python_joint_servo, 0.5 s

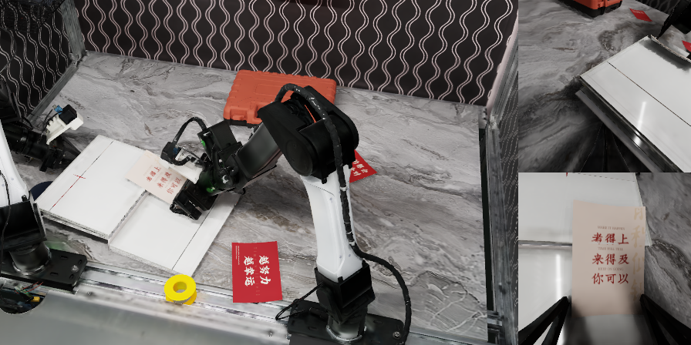R joints 52 108 49 13 -16 -25, 240 74 36, 19 70 -68, 98 -16 11, 93. L joints 35 116 56 -46 54 96, 293 344 24, 33 -75 -57, -84 -51 20, 0. Camera -569 -286 938, 70 17 -70, 23 -97 0
right.servo_j([0.902, 1.893, 0.862, 0.233, -0.288, -0.435])
right.gripper.move(0.093)
left.servo_j([0.611, 2.030, 0.979, -0.800, 0.938, 1.674])
left.gripper.move(0.000)

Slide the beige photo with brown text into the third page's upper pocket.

right.servo_j([0.906, 1.863, 0.845, 0.228, -0.253, -0.448])
right.gripper.move(0.094)
